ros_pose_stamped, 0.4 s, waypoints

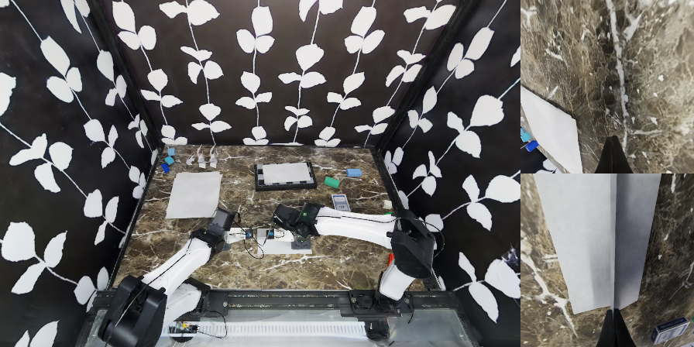R 206 -45 66, 25 -8 -96, 97 -1 25, 1. L 236 238 50, 52 2 -85, -85 -4 -52, 0. Camera -134 115 885, 62 -2 -79, -2 -100 2
right_pose: {position: {x: 0.2063, y: -0.0450, z: 0.0661}, orientation: {x: 0.708, y: 0.694, z: 0.064, w: 0.116}}
right_gripper: {position: 0.0012}
left_pose: {position: {x: 0.2357, y: 0.2381, z: 0.0503}, orientation: {x: -0.697, y: 0.664, z: -0.190, w: 0.195}}
left_gripper: {position: 0.0000}

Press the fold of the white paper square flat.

right_pose: {position: {x: 0.1982, y: -0.0313, z: 0.0543}, orientation: {x: 0.692, y: 0.652, z: 0.210, w: 0.226}}
right_gripper: {position: 0.0000}
left_pose: {position: {x: 0.2591, y: 0.1848, z: 0.0649}, orientation: {x: -0.744, y: 0.642, z: -0.140, w: 0.118}}
